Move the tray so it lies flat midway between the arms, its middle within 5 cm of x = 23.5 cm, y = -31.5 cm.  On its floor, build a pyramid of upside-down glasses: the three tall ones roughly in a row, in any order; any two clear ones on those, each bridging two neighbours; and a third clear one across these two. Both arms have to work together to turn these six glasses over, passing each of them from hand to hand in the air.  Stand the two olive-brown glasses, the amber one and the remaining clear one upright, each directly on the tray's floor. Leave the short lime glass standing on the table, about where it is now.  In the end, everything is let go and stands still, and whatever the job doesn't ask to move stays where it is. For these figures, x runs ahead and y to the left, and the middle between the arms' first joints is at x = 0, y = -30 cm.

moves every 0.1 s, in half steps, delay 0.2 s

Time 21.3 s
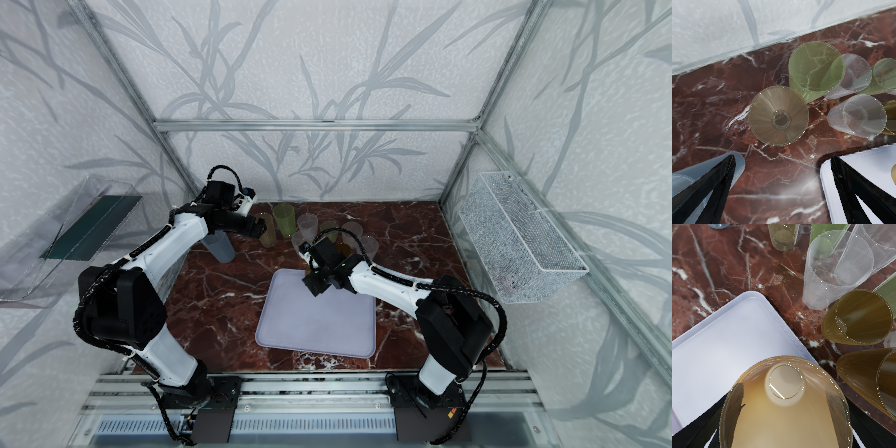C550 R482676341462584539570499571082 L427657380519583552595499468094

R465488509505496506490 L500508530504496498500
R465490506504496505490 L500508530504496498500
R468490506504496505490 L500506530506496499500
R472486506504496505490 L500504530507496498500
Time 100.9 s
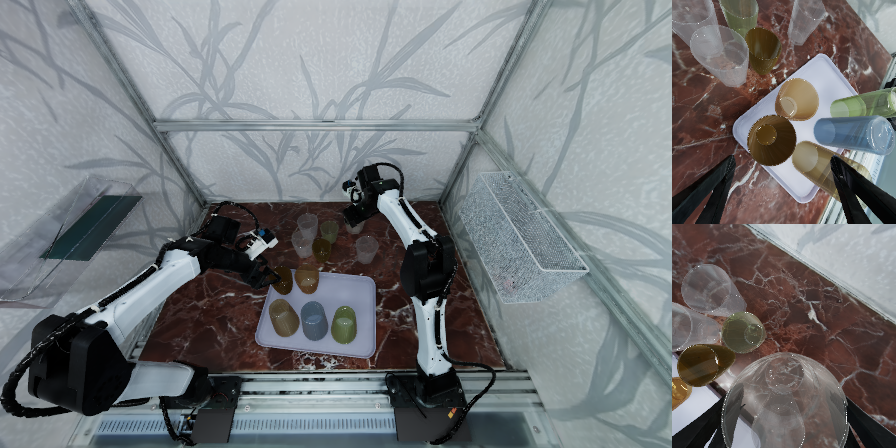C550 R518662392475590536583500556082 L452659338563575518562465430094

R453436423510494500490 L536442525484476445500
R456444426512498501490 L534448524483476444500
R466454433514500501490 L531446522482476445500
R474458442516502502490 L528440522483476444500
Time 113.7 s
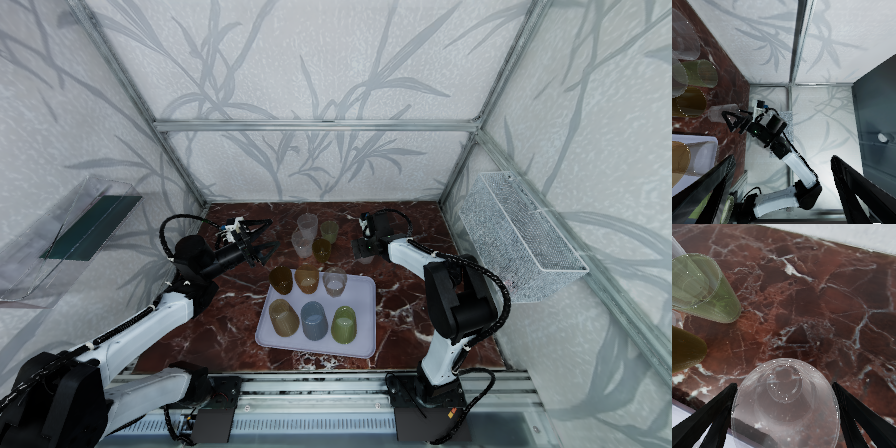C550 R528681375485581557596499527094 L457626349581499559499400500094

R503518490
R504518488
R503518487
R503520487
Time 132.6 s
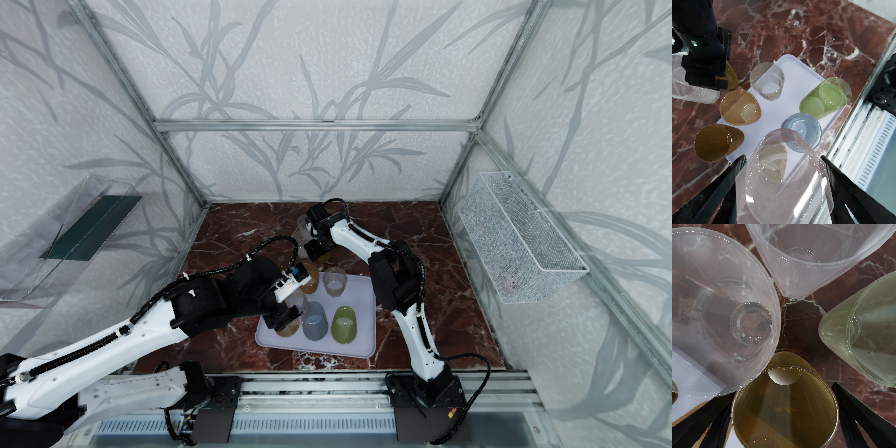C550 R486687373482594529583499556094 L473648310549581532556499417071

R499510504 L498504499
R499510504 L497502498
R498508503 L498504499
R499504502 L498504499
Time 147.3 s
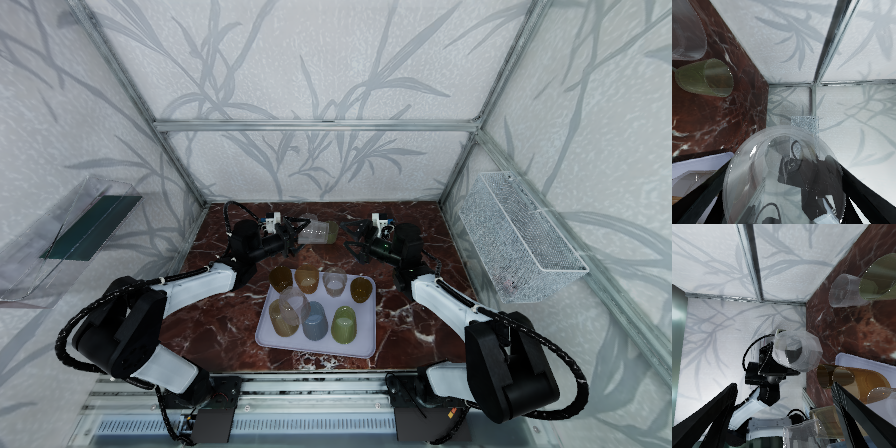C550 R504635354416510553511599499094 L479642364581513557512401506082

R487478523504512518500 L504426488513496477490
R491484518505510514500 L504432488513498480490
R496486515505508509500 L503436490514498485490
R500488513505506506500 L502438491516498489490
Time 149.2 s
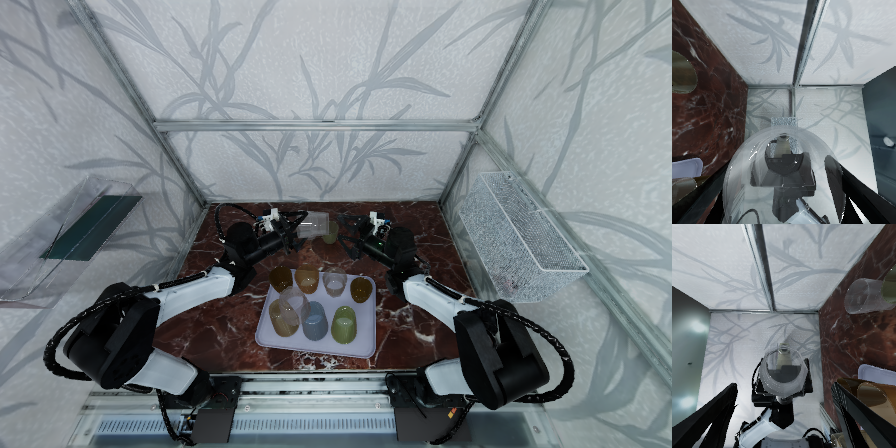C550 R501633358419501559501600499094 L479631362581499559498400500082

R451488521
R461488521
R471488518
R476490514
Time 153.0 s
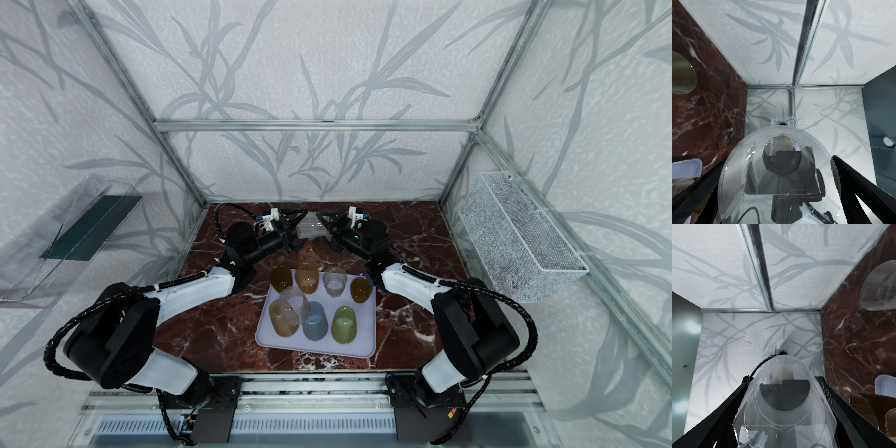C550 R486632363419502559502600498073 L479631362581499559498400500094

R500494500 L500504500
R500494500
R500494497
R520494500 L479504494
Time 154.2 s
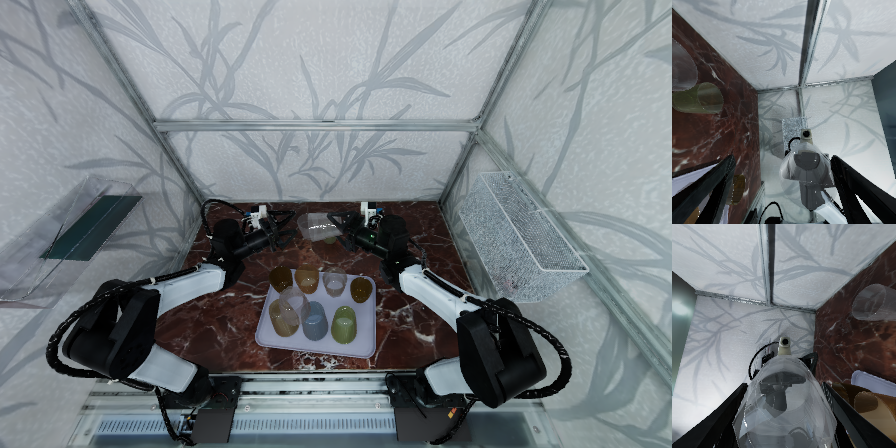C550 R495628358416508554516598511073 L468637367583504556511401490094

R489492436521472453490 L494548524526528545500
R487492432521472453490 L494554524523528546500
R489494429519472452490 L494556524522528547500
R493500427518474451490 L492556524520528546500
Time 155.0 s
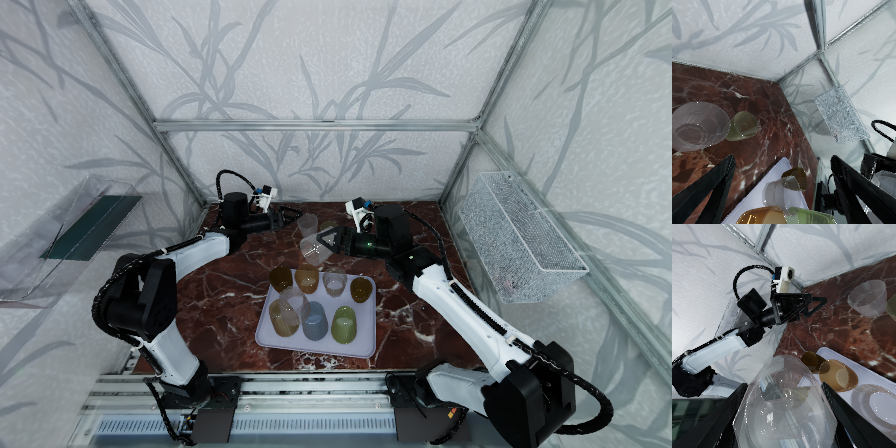C550 R491624339414537536550575543073 L468645381588526539544425451094

R508506431518480451490 L483562515517526546500
R511504430519480449490 L479562514517524546500
R514504430519480449490 L475564516517522546500
R517504432519480449490 L472566516516522548500
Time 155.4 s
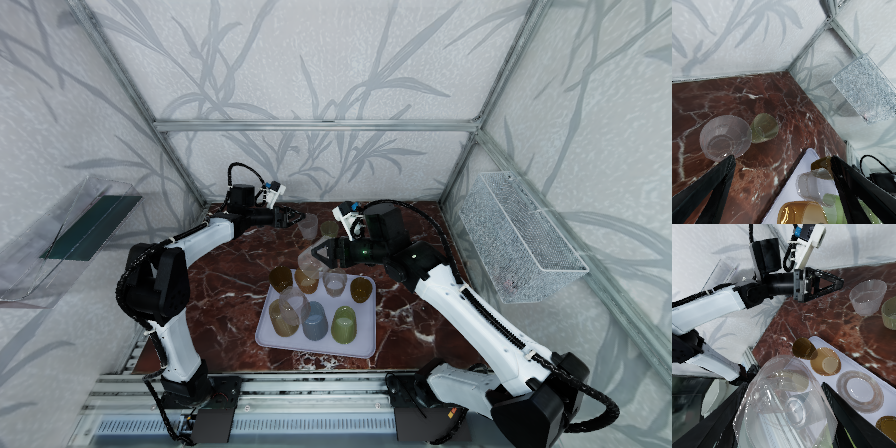C550 R490623330420551531559556558073 L468651387586539533551444435094

R521508433519482449490 L469564517516522548500
R523510434519482449490 L466564514516522548500
R525510436519482449490 L463562512515520547500
R525510441518484453490 L464560507513520545500
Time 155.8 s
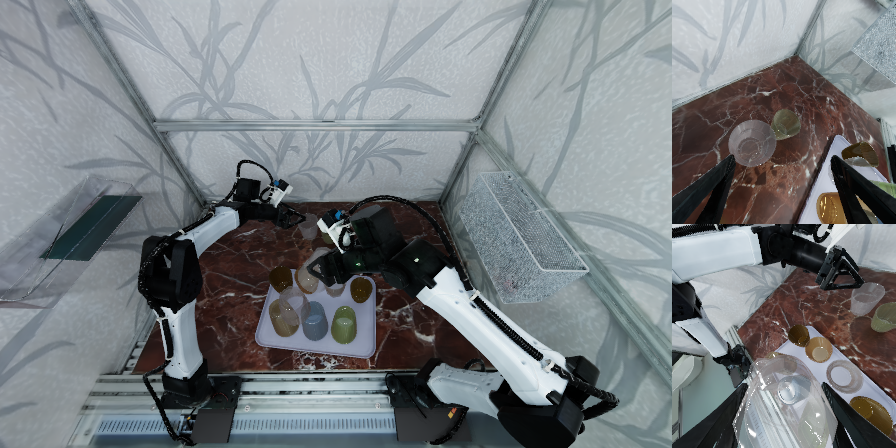C550 R489622321428563529561537570073 L467656393580550532553464423094

R526510450516488457490 L465556506509516540500
R526516460512492461490 L469550501506514535500
R527514475508498471490 L475540493499510524500
R523518483506500476490 L485536491497508520500
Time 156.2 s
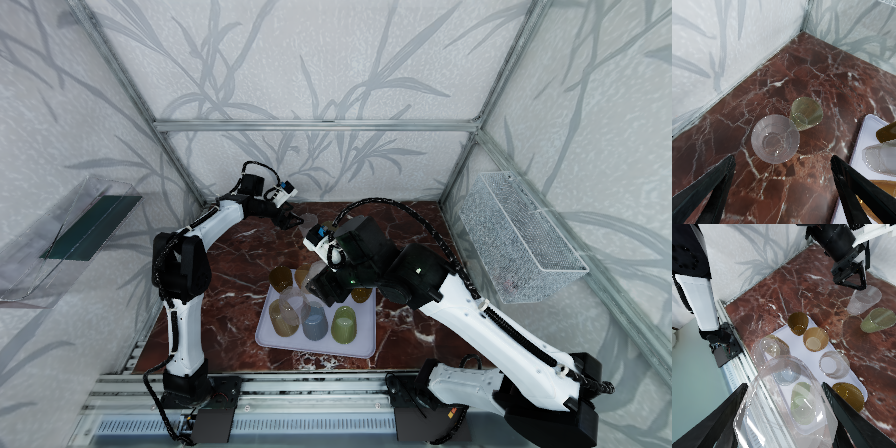C550 R489622311439573530557515581073 L463662397571562532549488414094

R520522487504500478490 L490534490497506518500
R517522485503498480490 L495532491497504518500
R515522484503496480490 L496532492495504516500
R517524485503498480490 L502532491496506515500
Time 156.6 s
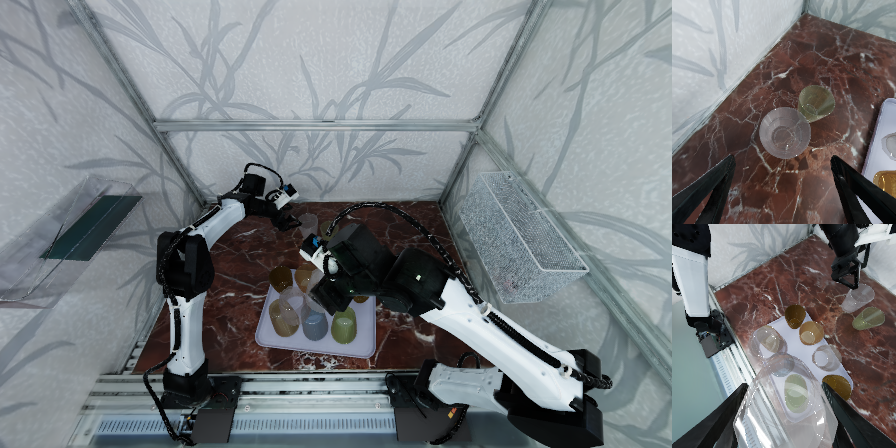C550 R490623309444576532555507583073 L462665399567567533547497412094

R514526485503498480490 L503532490496506515500
R514524488501500483490 L500528487493504512500
R515522494498502486490 L495522486491502508500
R515522497495502486490 L494516485489500504500
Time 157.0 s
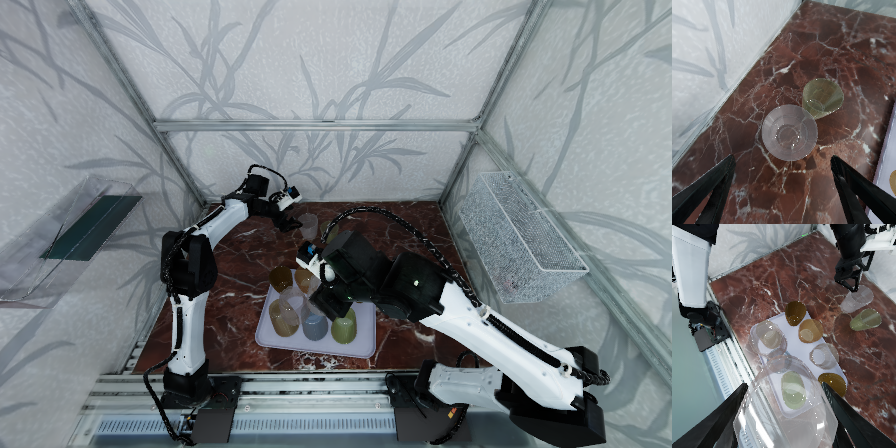C550 R490624307446578533553501585073 L463667400564569534544502410094

R514520495494502488490 L495514484488500503500
R514520495493502490490 L495514484486498502500
R514518495495504491490 L495514484486498502500
R511514496495502494490 L495514484488498503500
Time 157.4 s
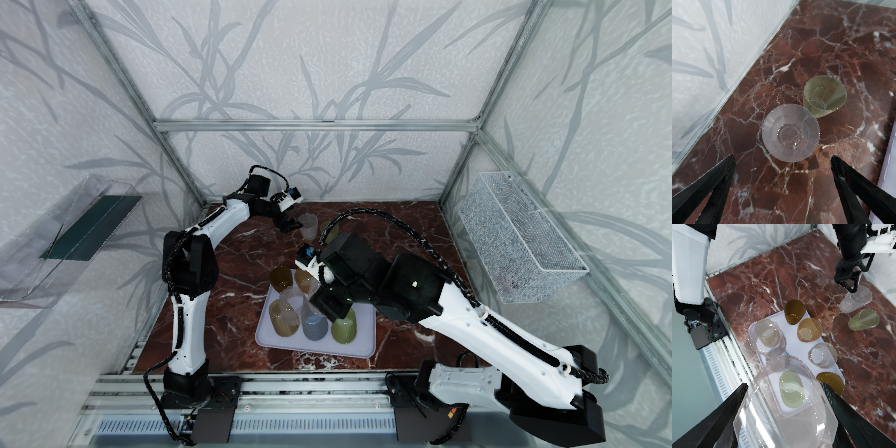C550 R490625307448579533553499585073 L463668400563570534543504410094

R508510496496502495490 L497512488489498501500
R504508498 L498508493493498499500
R503504500 L500504497
hold
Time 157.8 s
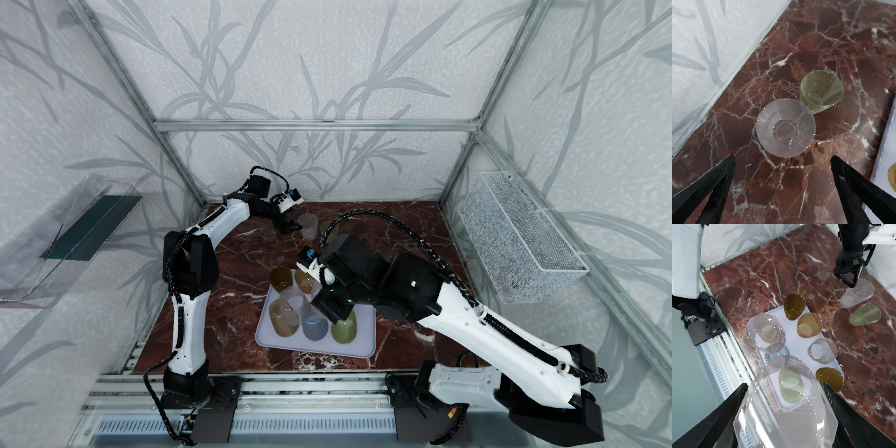C550 R492626306451581532553499585073 L462670398562572530543500410094

hold
hold
hold
R496514502 L506504505
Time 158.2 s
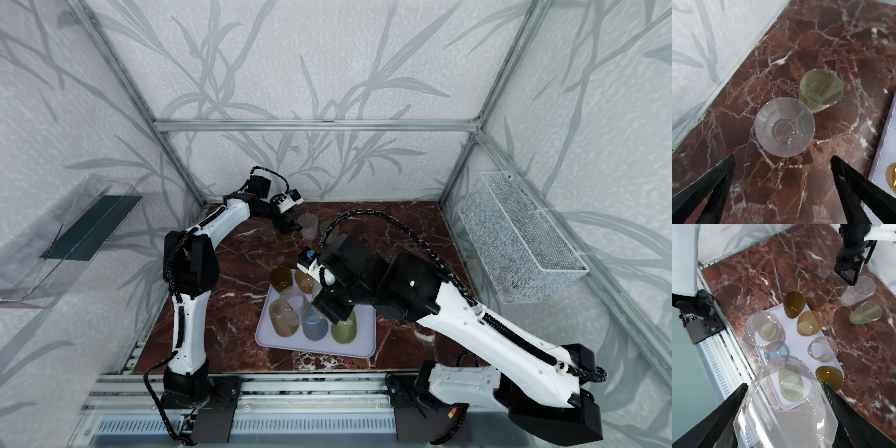C550 R492627306452582532553499585073 L462670398562572530544500410094

R492528504 L514510508
R490558507 L529526518
R490568510 L542534525
R490552510504502508490 L543528526
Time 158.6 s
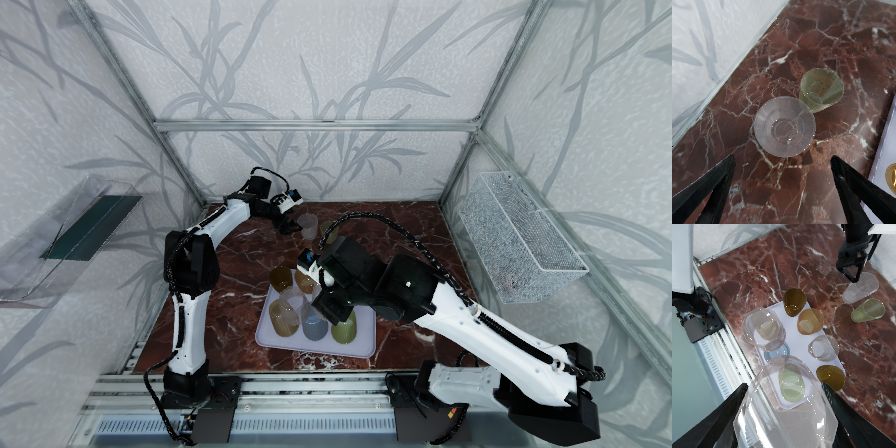C550 R492632306454583530553499585073 L463672398562573529544498410094

R488534509507500510490 L537522524506500499500
R487518510509500515490 L529512525508500499500
R490516507509500515490 L525506527510498500500
R492516507507500510490 L522506524510498500500
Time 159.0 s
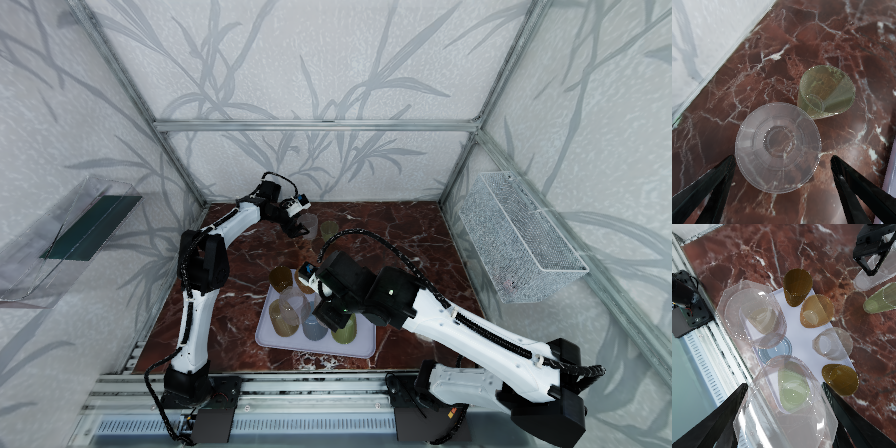C550 R492643306455585529553499585073 L469679400562573527543496410094

R492510507507500510490 L520506520508498499500
R492506507507500510490 L518504519508500499500
R494500505505500509490 L514500518508500499500
R498500503505500509490 L512500517507500501500
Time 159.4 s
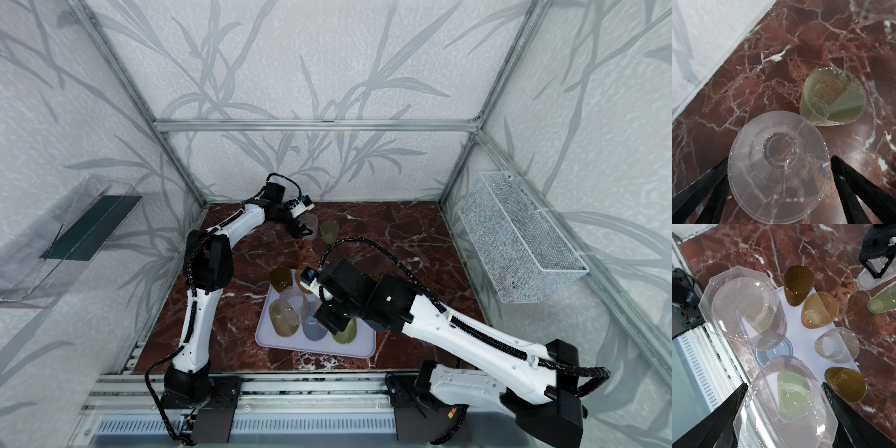C550 R492648306454584530553499585073 L471681401562573527544497410094

R500502500504500508490 L512500514507500501500
R504506498505500506490 L513502513507500501500
R504508498 L513502510507500501500
R504508498 L510500510507500501500
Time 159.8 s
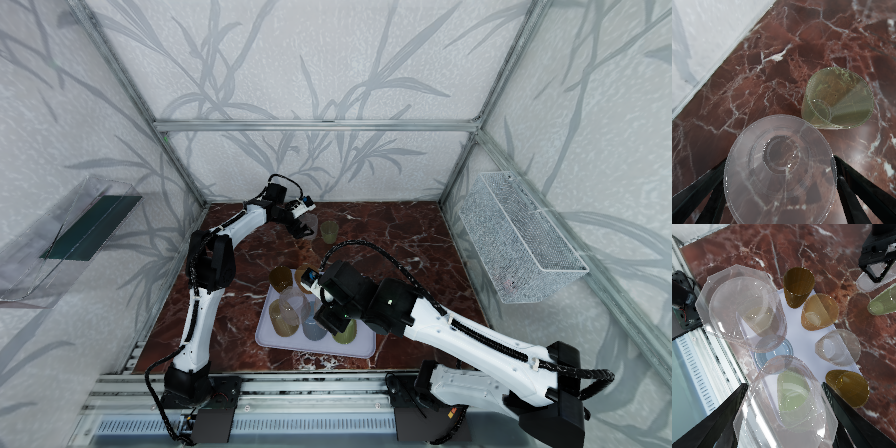C550 R492649306452582531553499585073 L472682402562573528544497410094

R503508500 L507500510506500499500
R503508500 L505502509
R503508500 L504502508
R504508498 L504500508
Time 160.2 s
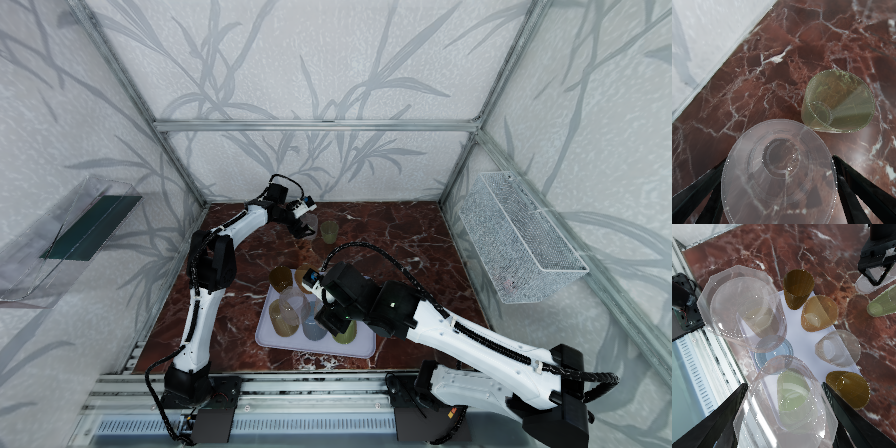C550 R492649306451581532553499585073 L473682402562573528544498410094

R506508499 L505498506
R504508498 L504500505
R503506500
R503508500
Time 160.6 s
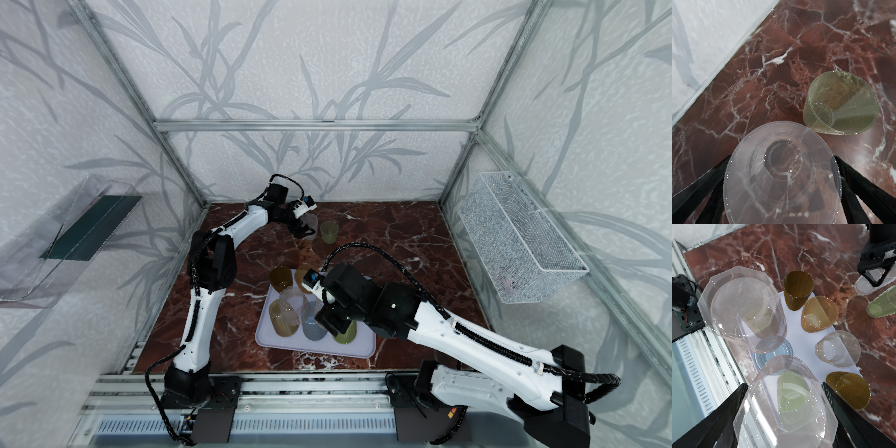C550 R492649306450580533553499585073 L473682403563572530544499410094

R503508500
R503506500 L500496500
R503506500 L500496500
R503506500 L500496500
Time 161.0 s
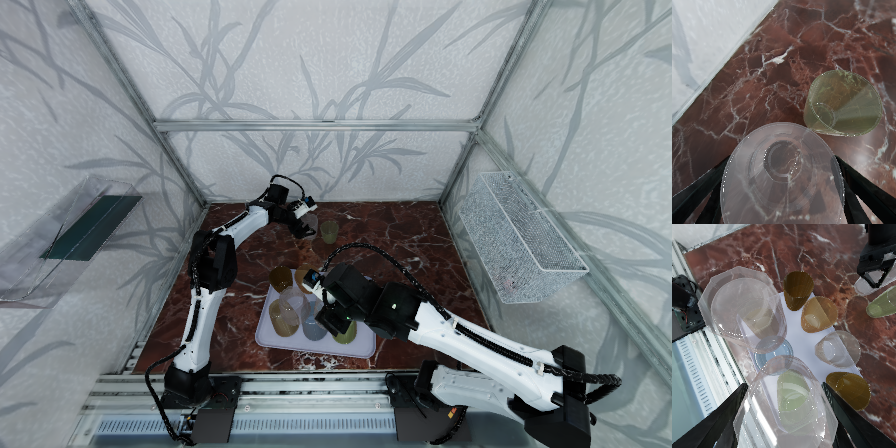C550 R492649306450580533553499585073 L474683403562572530544499410094

R504506498
R503506500
R504506498
R503506500
R504506498497500498523 L500496500500500500475
R503506500497500498523 L500496500500500500475
R501504498498500499517 L500496500500500500487
R496488502 L500498500500500500488
R495482504502500507500 L501498498500500500488
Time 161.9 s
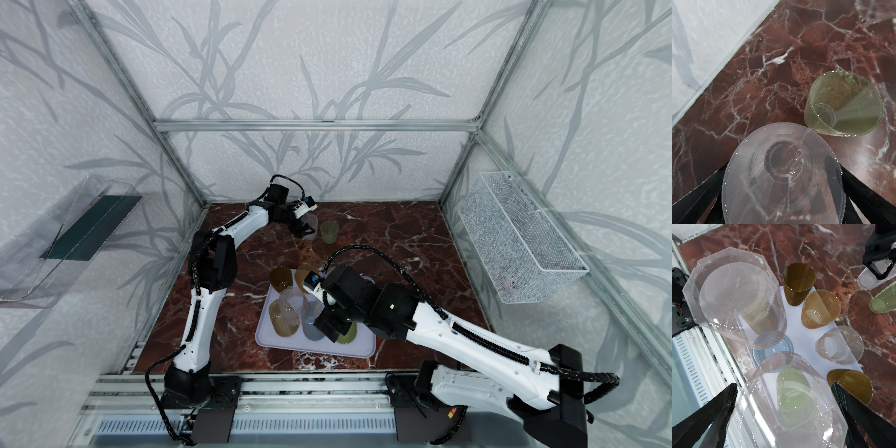C550 R493651306453582531553499585094 L474683403562572530544499410082

R493482502502500507500 L500498500500500500488
R493482502502500507500
R493482502502500507500
R493482502504500505500
R493484502
R493486502
R493488502
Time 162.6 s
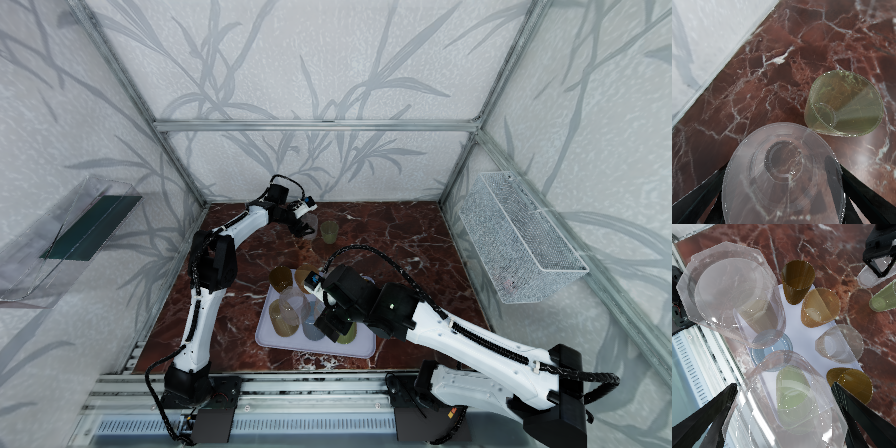C550 R493651306453582531554499584094 L474683403562572530544500410082

R494490501
R496494502
hold
hold
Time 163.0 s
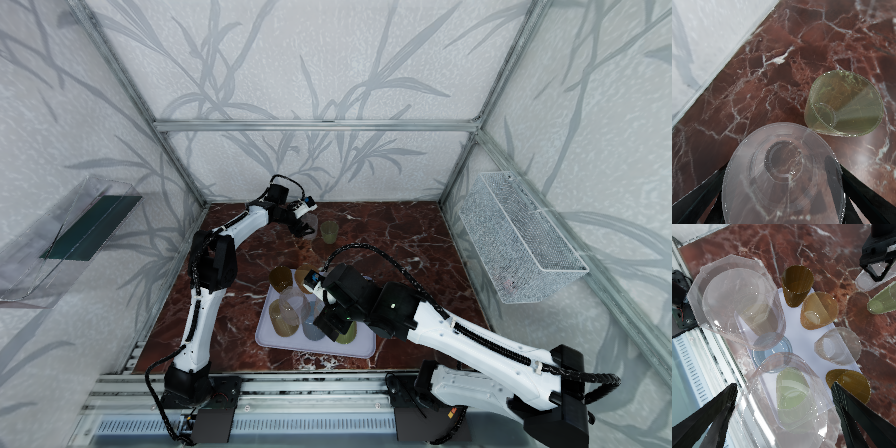C550 R492650306452581532554499584094 L474683403562572530544500410082

hold
R512478491 L496474499
R525458484 L493452499
R540436481499500502500 L489442491496494489490
R551432479494502501500 L484442485490490480490
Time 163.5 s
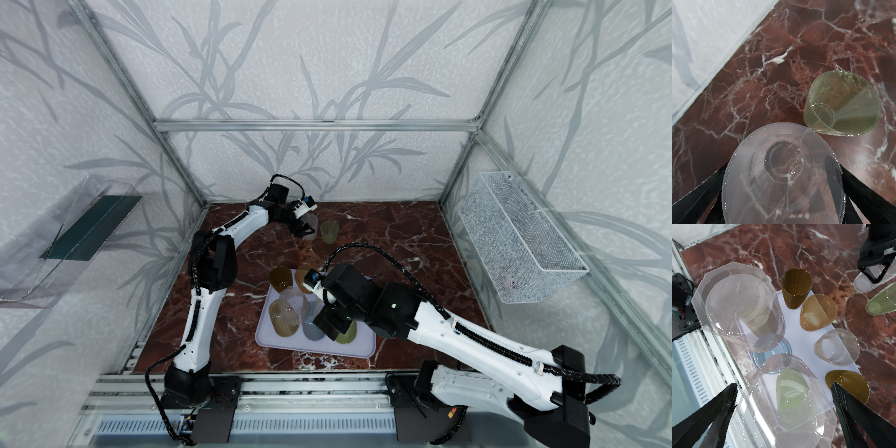C550 R493646306450580533554499584094 L474681403562573529544499410082

R556444480490502497500 L484446475487486475490
R551470496481506505500 L479434469484482465490
R541492509472510516500 L476420469487478457490
R528510522468512526500 L477412464487476452490
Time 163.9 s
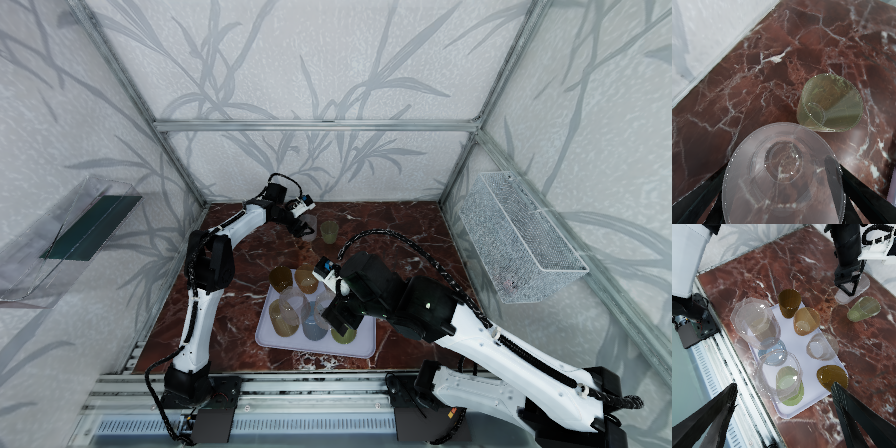C550 R499631306446575537558501581094 L472681399564572526549487414082

R512512527466510534500 L481410465489476449490
R498518529467508540500 L491408465489476446490
R489520534467508546500 L498410463489476446490
R482518537469508547500 L505406464489478446490
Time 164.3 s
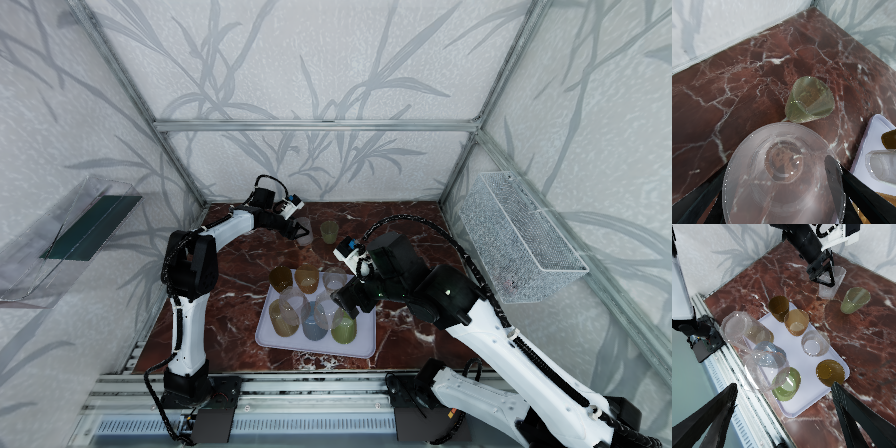C550 R505630313441572537566517573094 L468676392571564528557469424082

R479516540469510550500 L508404466489478446490
R477514543471510551500 L512400469489476446490
R480516545471512551500 L512400469489476446490
R481512548471512551500 L514400468488476447490
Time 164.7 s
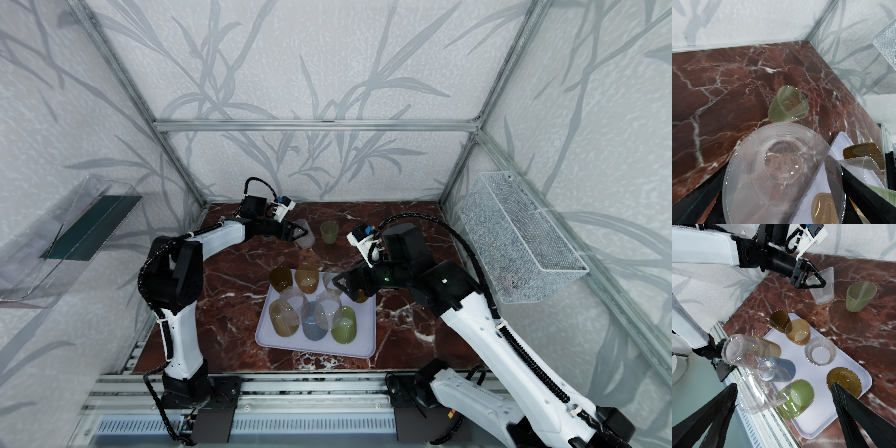C550 R506632322429561536567543560094 L468669384580550533559446440082

R482510549471512554500 L516398469489476449490
R485508552471512554500 L520400467489476449490
R486506550472514552500 L523400464489478449490
R488502551474514553500 L521402466489476449490
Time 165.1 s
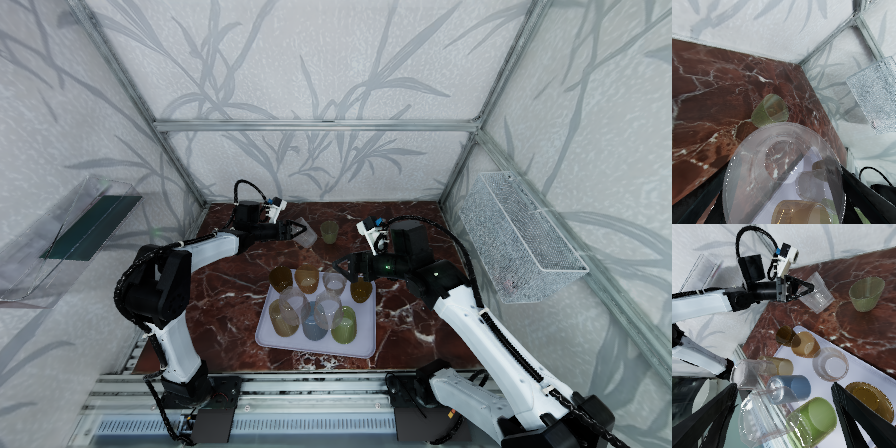C550 R505633330421549537562563548094 L469662380583539539554429455082

R490500553475514552500 L518402471489472449490
R494500554475516552500 L516404472489470449490
R497500556475516552500 L514402473489470449490
R498496554475516552500 L510400475491468450490
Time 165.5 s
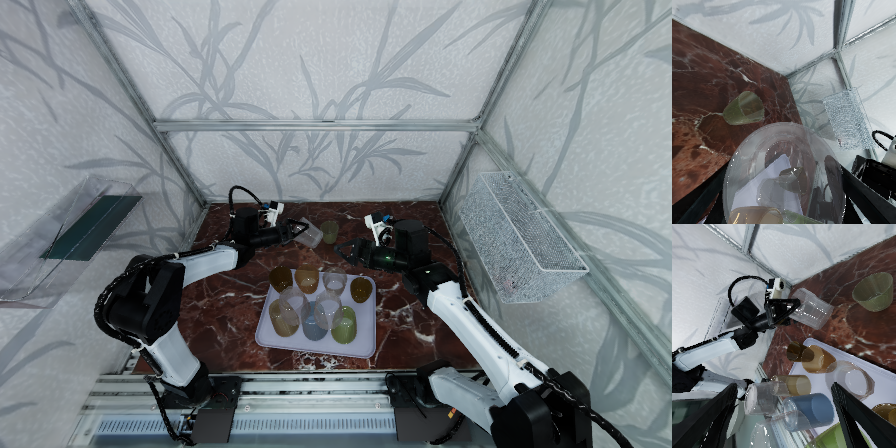C550 R504633340415532543547583530094 L474653373585525546540412474082

R502494557477518553500 L507400475489468451490
R500494536483510538500 L499418484497474462490
R501496531486510535500 L495424486498476463490
R501496531488512531500 L494432488497476465490
